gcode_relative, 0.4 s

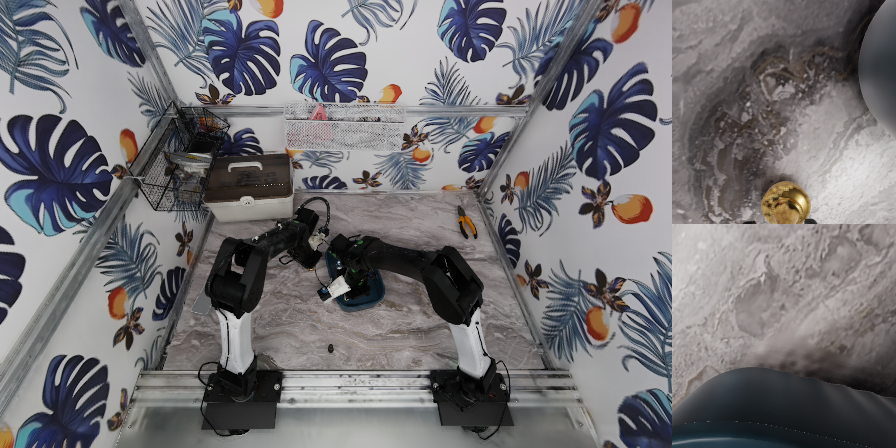R 259 19 34, -9 18 -98, 88 48 0, 11. L 377 148 39, 16 -12 -98, -62 -79 0, 24. Camera -127 58 887, 62 0 -78, 0 -100 0

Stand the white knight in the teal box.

T1 G91 G1 X-0.4 Y-1.0 Z-3.7 A-0.1 B0.1 C0.0 S8.9
T2 G91 G1 X0.5 Y0.8 Z0.2 A0.2 B0.2 C0.1 S8.1
